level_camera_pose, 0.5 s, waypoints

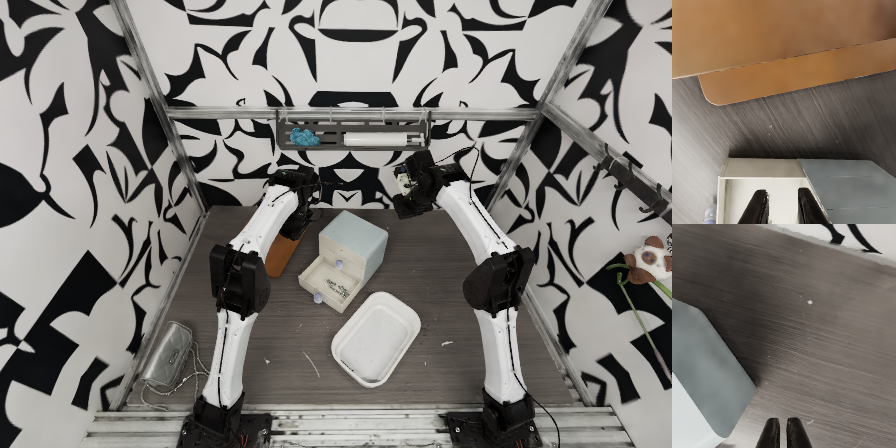R 212 607 638, -15 88 45, 95 0 31, 3. L -112 652 583, -13 96 25, 48 -16 86, 15. Camera 820, 2 72 69, 100 -2 0
R553652410485588545595500531003 L472663396487596525548484586015

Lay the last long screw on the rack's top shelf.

L507672354491600500559506580016
